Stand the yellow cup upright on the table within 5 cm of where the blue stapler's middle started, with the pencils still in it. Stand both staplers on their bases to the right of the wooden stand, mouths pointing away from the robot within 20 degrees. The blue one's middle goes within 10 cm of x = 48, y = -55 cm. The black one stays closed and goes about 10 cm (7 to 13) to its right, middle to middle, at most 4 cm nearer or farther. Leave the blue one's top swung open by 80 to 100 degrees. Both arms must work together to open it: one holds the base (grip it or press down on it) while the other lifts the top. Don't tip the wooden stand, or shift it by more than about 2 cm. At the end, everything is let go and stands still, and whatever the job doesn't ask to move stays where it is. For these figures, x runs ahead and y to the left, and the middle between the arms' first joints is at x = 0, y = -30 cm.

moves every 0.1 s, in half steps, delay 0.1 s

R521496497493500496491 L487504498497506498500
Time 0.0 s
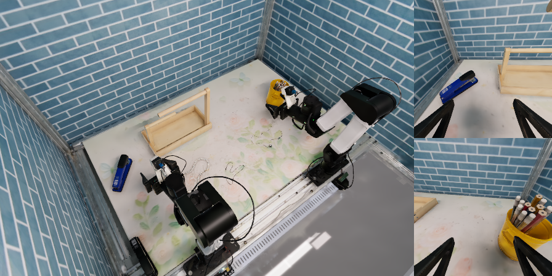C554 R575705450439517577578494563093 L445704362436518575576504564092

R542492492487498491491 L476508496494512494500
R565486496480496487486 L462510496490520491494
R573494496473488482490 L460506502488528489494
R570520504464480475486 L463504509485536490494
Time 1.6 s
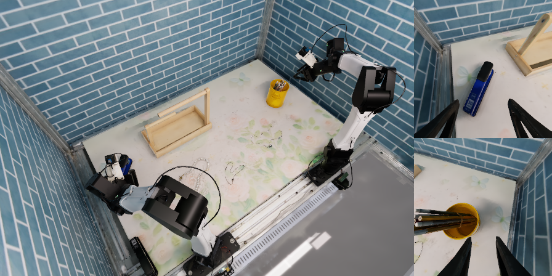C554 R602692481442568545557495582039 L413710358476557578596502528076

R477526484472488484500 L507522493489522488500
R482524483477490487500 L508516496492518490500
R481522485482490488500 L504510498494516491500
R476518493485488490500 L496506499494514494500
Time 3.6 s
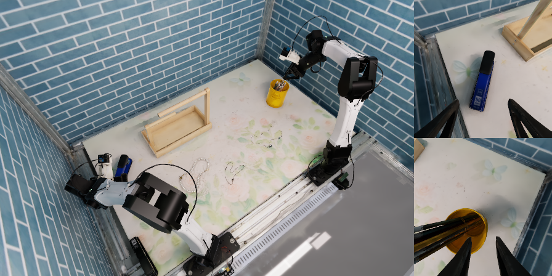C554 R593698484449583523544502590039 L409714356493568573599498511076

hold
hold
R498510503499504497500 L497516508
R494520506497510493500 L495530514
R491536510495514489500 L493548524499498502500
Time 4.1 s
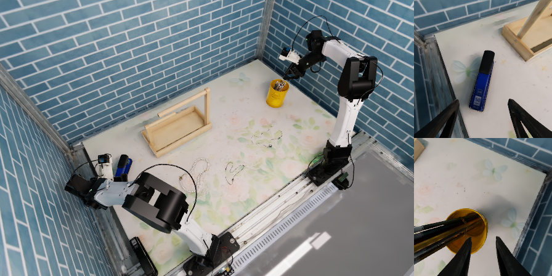C554 R593698484448583523544503590039 L409714356494568573599497511076

R493550514495516487500 L490558529
R501546513495514489500 L495544525
R505544511497514491500 L497544522499494502495
R508534510497512493500 L495540518499492502495
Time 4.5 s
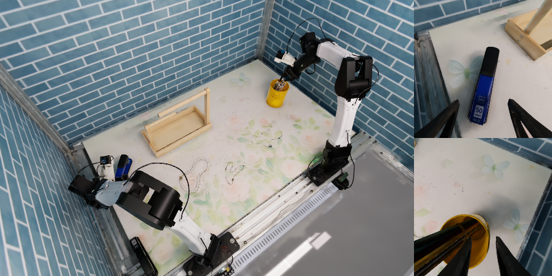C554 R590703485453585522546503588039 L407722360494567574599497510075

R503532509499510494500 L495542518499492502500
R502528508499508494500 L497538515497494501500
R503528507499508494495 L499534512496494502500
R503526507499508494495 L496530509496494502500
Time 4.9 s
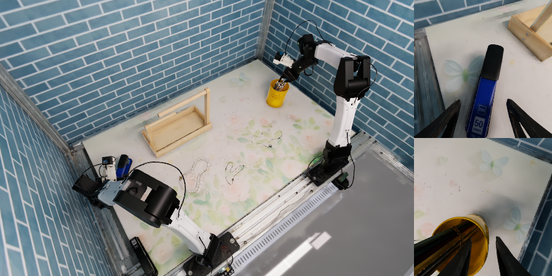C554 R589705486454586523548503588039 L407726362494566574599497511071

R504526505498508496500 L497530508494494501500
R504526505498508496500 L500532507496494499500
R505526503499506497500 L502530508496494499500
R503526502499506497500 L499528509494494501500
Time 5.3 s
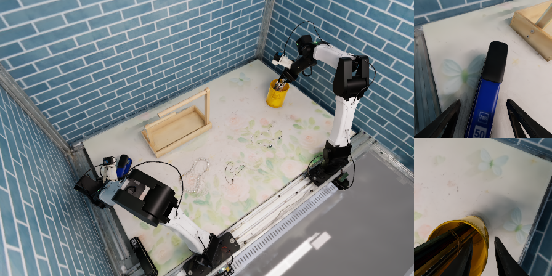C554 R589707486455586523549502587034 L406729363493566574599498511071

R503524502499506497500 L500524507494494501500
R504518505499506497500 L502520504496494499500
R505516503499506497500 L502516501496494499500
R506514502499506497500 L502514501496494499500
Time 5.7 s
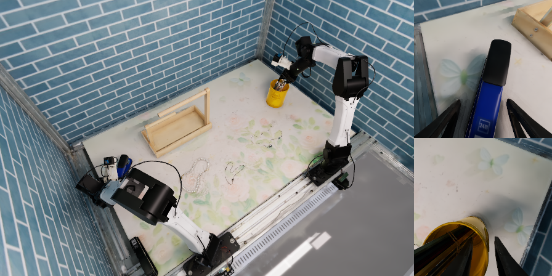C554 R588708486455586523549502587034 L406731365493566574599498512071

R506514502499506497500 L503514499496494499500
R506514502499504497500 L503514499496496499500
R506510502 L503514499
R503506502 L503508499
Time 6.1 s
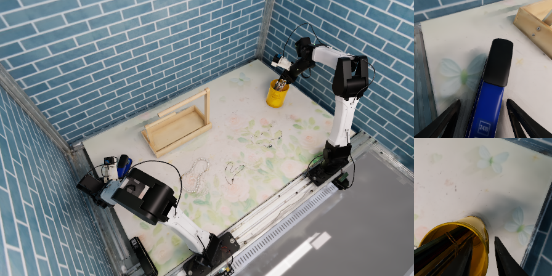C554 R588710486456586523550503586034 L406731365492567574599498513071

R502504501 L501506498
hold
hold
hold
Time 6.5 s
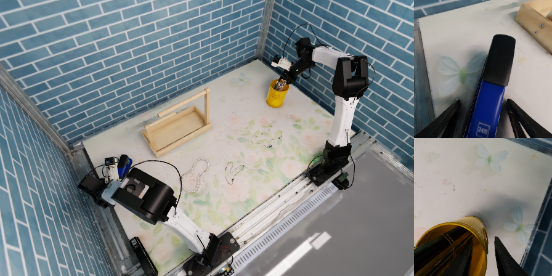C554 R589710487456587524551502586034 L406733364491568573599498514071

hold
R501500498498500499465 L502498501500500500460
R501500498498500499465 L502498501500500500460
R501500498500500500486 L502498501500500500460
R501500498500500500494 L503500499500500500460
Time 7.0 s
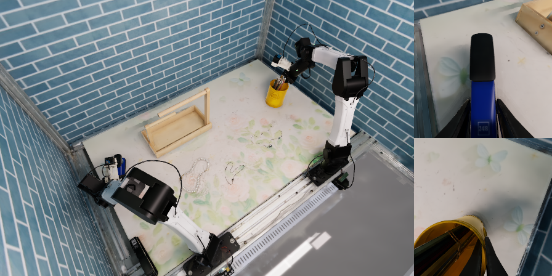C554 R589710487457587524551502586007 L406733365491568573599499514040

R501500498500500500494 L503500499500500500461
R501500498500500500494 L501500498500500500461
R501478498 L503478499
R501458498 L503456499
R486446481500504500494 L526438501500498500490
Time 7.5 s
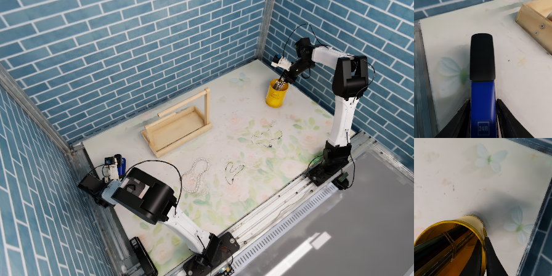C554 R589710487457587524551502586007 L406733365491568573599499514040

R472434467502510501494 L547422503500496500490
R454438450503514502494 L565414508
R447436435508518503494 L565406518507496507490
R447440435511522505494 L558404522511494512490
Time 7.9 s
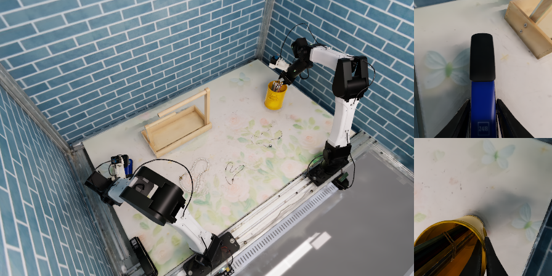C554 R586709482460589521553504584007 L414730363493572569599494516039

R448448445513526506494 L554404524513492513490
R449452454514528507494 L548406525513492516490
R449456458514528507494 L546404529515490517490
R449454458516528508494 L543404529515490517490
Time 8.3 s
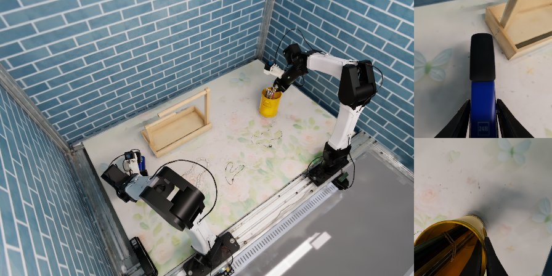C554 R576707466464590522560505580007 L431724364494574567598492518039

R448452460516530508494 L545404530517490518490
R448452460518530510494 L545406530517490518490
R446454461518530510494 L546408529516490516490
R448456460517532511494 L545408530516490516490
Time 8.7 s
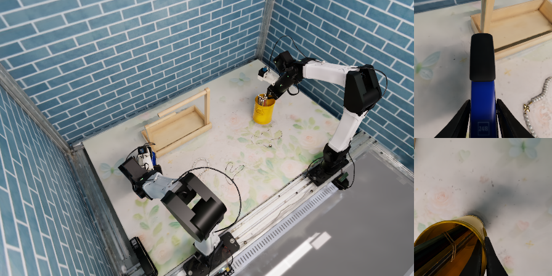C554 R568707455468591526567503574007 L443717365491574567598494520039

R448456460515532510494 L546408529517490514490
R448456460517532511494 L549410528515490513490
R448456460515532513494 L551410528514492512490
R450456459515534513494 L550410529515490510490
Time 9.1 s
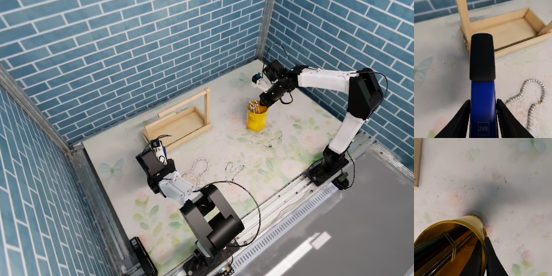C554 R560707446472591530573500568007 L453711368488573567598496521039

R450456459514534512494 L549408528515490510490
R450456459514534512494 L548408530515488510490
R451458455513534513494 L545404533515488510490
R449458458513534513494 L544396539518486510490
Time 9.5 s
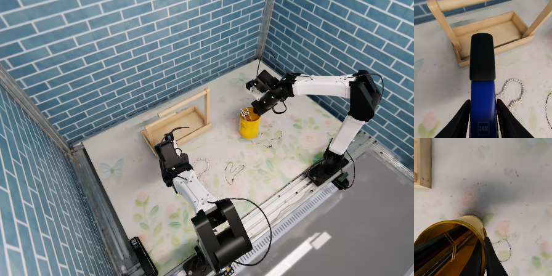C554 R551707433476591534580499560007 L468705370488575565598497521039

R446458459513534513494 L541386547521486512490
R442460461511536512494 L539378553525484512490
R445466460510536509494 L539380553525482512490
R447470457509536508494 L515394542525482510490
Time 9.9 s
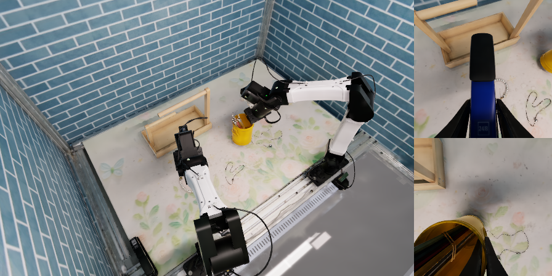C554 R542706422478590538586499551007 L480700374488576563598499521039

R450472456510534509494 L493410532525482510490
R469472479510528509494 L477426523524484507490
R472476484510526509494 L474430521523486508490
R475476488510526509494 L478428526526490508490
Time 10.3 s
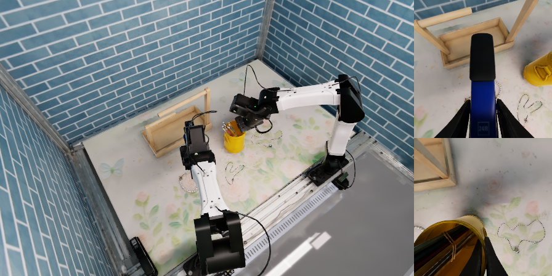C554 R535707413482590540590498544007 L483696375485576563597500524039

R467476488510524509494 L479426527526492508490
R471476490510518509494 L484428528526496508490
R481482499509514508494 L486438524523498506490
R489488509510512507494 L490460518515498506490
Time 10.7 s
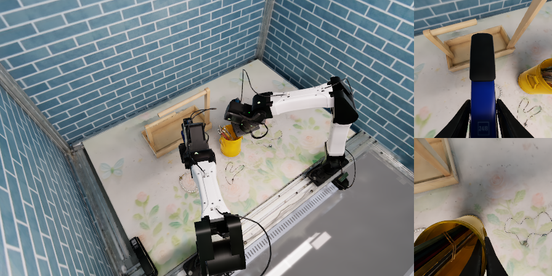C554 R532708408486590542593498536007 L482691377481572567596500527039

R489490512512510508494 L494486508506500502490
R488492511512508508494
R486490510512506508494 L503506499
R487494513510506509494 L503506499
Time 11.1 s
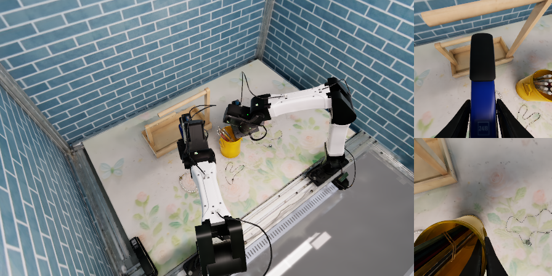C554 R531710407487590543594498533007 L480687379479568571596500528039

R490500515510504507494 L503506499
R493504514508504506494 L504506501
R495504511508504503494 L504506501
R498502511506504502494 L503506499
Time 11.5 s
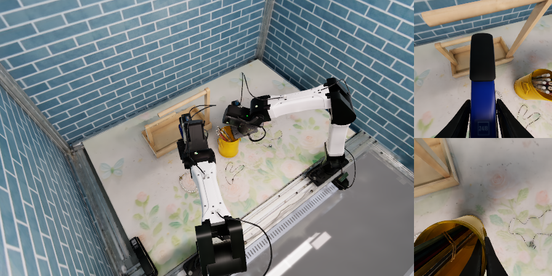C554 R530710408485588544595500532006 L480687379479568570596500528039

R500502510506504502494 L503506499
R500502510506502502494 L503506499
R502502508506502502494 L503506499
R502500508 L500506500
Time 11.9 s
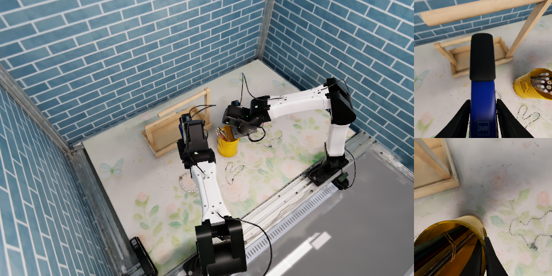C554 R530710408484588545595501532006 L480687379480568571596500528039

R504500505 L500506500
R505500503 L500506500
R505500503 L500504500
R505500503
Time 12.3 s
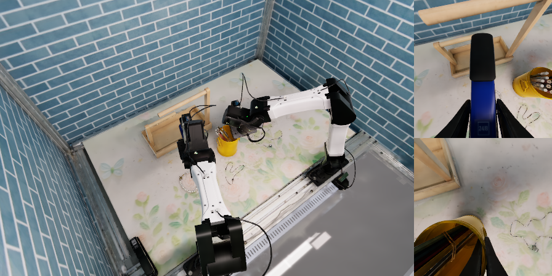C554 R529710409484587547595501532006 L481687379480568570596500528039

R504500501
R504500501
R503500502
R502500501501502498528
R502500501501500498528
R502498501501500498521
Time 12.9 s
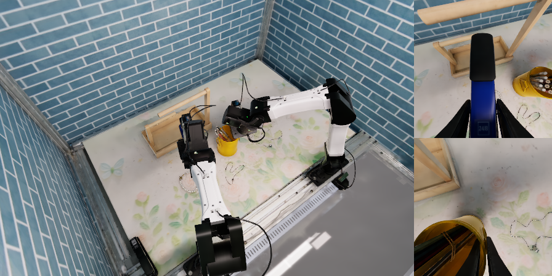C554 R530711409484587547595500531022 L481687379480568570596500528039

R499496502
R496494502
R496494502
R497474501 L518492510
R497452498 L535484519
R496426495 L555472530
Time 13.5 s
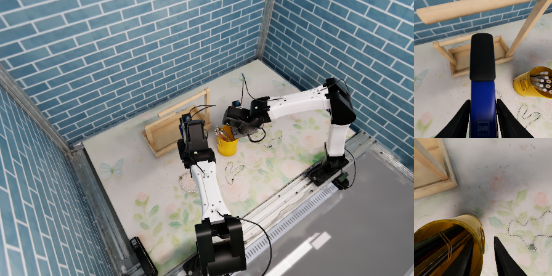C554 R530710409486587547595499531033 L481688379480569570596500527039

R496408492 L566460538
R505414503502498508500 L565458536504492501490
R516426516503496514500 L560462533502488501490
R525458541503490521500 L559470530501488503490
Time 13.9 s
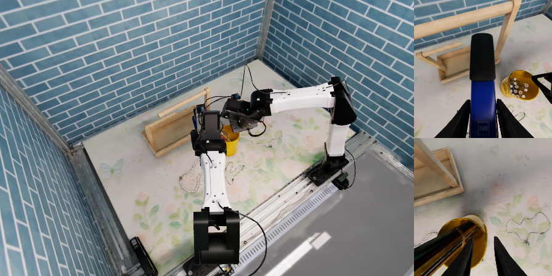C554 R529700409484587547595501531033 L494682386484568572598500522039

R525482560503484531500 L556474531499488502490
R516504573500480539500 L556478531501490503490
R493510570500474546500 L555480533501490503490
R474504567499466552500 L556488535499488504490
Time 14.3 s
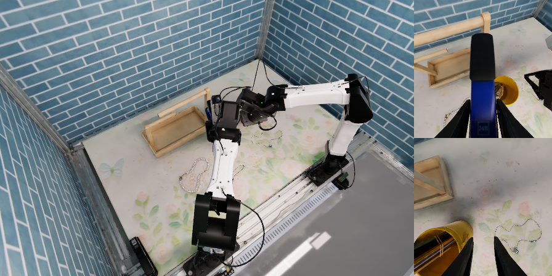C554 R538701417480586548595504532033 L505679392485568572598500521039

R465496566498462557500 L555492540499488504490
R464486567494458559489 L551502542499484504490
R462480566493452560489 L547510544498482503490
R464476565490448558486 L541520547499480502490
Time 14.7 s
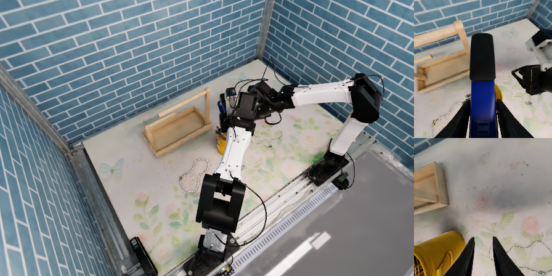C554 R543710431461583539589524539026 L518679401485568572598501520039

R464478560489444555492 L537528549499478502490
R466486557487442552489 L530536549499476502490
R471500550483440546493 L527538550498474503490
R471494553481440545493 L522542549498474503490
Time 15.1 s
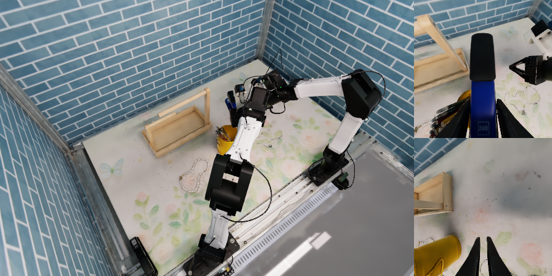C554 R546714444441578523577544546010 L527685411482569570597500525039

R474482557483440546500 L519544547498472503490
R480482551481440543494 L514548543498472503490
R491490542475438536500 L511552544498474503490
R499498533472438531500 L508556542498476503490
